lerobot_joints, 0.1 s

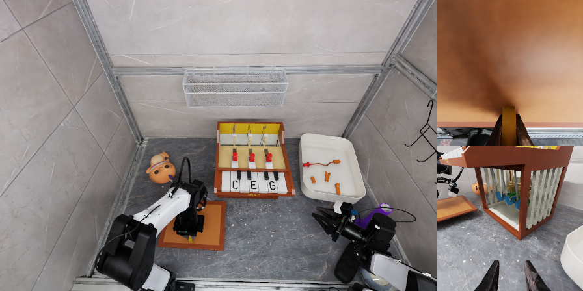R joints -16 69 9 38 -67 -19, 268 -225 132, 60 78 -15, 79 -61 -2, 29. L joints -17 85 52 -69 3 -18, 175 238 63, -22 0 -97, 2 -100 0, 12. Camera -102 92 877, 67 7 -73, 8 -100 -2
{"right_j1.pos": -16.4, "right_j2.pos": 69.1, "right_j3.pos": 9.4, "right_j4.pos": 37.8, "right_j5.pos": -67.3, "right_j6.pos": -19.0, "right_grip.pos": 31, "left_j1.pos": -17.2, "left_j2.pos": 84.9, "left_j3.pos": 51.6, "left_j4.pos": -69.3, "left_j5.pos": 3.3, "left_j6.pos": -18.2, "left_grip.pos": 13}

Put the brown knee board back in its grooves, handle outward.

{"right_j1.pos": -16.4, "right_j2.pos": 69.1, "right_j3.pos": 9.4, "right_j4.pos": 37.8, "right_j5.pos": -67.3, "right_j6.pos": -19.0, "right_grip.pos": 32, "left_j1.pos": -17.2, "left_j2.pos": 84.3, "left_j3.pos": 52.5, "left_j4.pos": -69.9, "left_j5.pos": 3.4, "left_j6.pos": -18.2, "left_grip.pos": 0}
